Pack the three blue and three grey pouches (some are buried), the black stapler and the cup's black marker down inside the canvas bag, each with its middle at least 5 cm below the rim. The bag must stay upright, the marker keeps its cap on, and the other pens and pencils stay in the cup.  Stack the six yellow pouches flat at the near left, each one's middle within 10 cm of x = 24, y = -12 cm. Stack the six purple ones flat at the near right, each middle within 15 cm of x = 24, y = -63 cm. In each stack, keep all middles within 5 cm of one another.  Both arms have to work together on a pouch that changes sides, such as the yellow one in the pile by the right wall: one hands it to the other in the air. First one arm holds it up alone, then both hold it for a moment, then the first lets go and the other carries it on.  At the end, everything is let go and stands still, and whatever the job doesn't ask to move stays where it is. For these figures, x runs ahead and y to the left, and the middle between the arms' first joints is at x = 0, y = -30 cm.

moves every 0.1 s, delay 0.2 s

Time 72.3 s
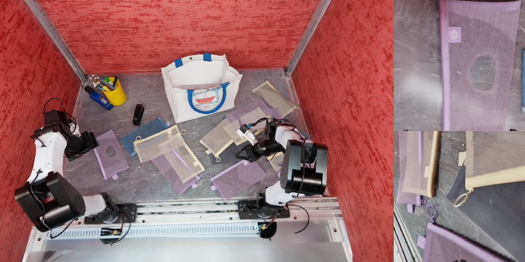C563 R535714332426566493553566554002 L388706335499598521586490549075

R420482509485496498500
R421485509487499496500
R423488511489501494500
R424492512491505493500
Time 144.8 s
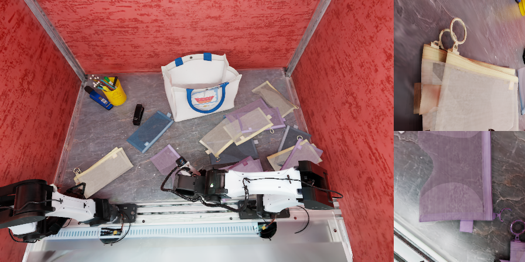C563 R495707300473590533576499564050 L377728301509554583549424544043

L489466497497498509508
L494453502497497510508
L517463523496507508540
L541481542495518505540
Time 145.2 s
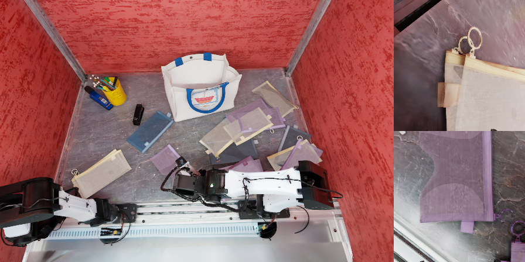C563 R494707300472590533576499565050 L372725296503564576558437551049

L563492556498529501524
L570496556500531499500
L566490550503532500500
L565487546504532500500
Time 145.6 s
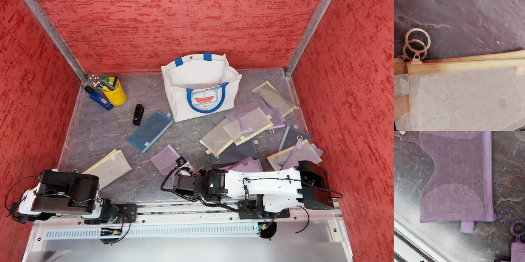C563 R494707300472590533576499565050 L385721308515575564581453536091

L567484540504532498500
L571483535504533497500
L572482528502533498500
L571478526502533500500
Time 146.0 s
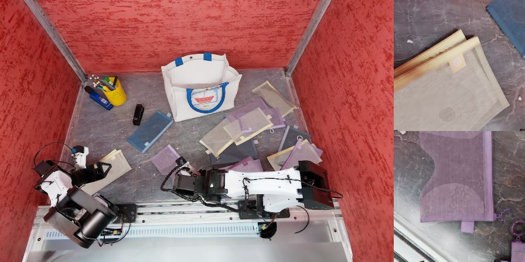C563 R494707300472590533576500565050 L402719320533578553592460503091

L570474526502532505500
L571474525502531507500
L574478522501530512500
L573481520501528515500
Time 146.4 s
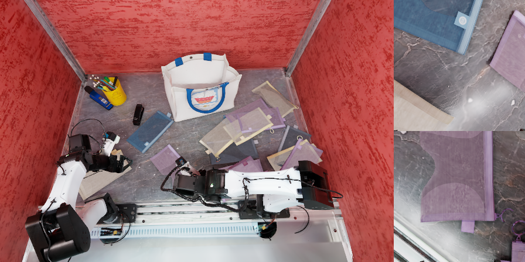C563 R494707300472590533576500565050 L426715328545583534587467464091

L581479517504528515500
L586478514506528514500
L560484507504518508500
L530491501501508502500
